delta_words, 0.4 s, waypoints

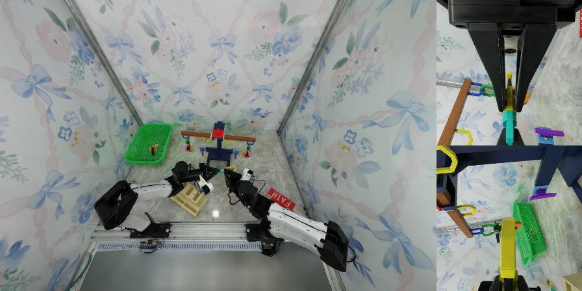R 40 664 359, -49 17 86, 2 98 -19, 12. L -6 666 363, 98 2 20, 2 98 -20, 4. Camera 898, 0 78 63, 100 0 0

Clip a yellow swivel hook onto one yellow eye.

R right 0 tipaway 0 open 34 L near 3 cw 1 tipright 1 close 4
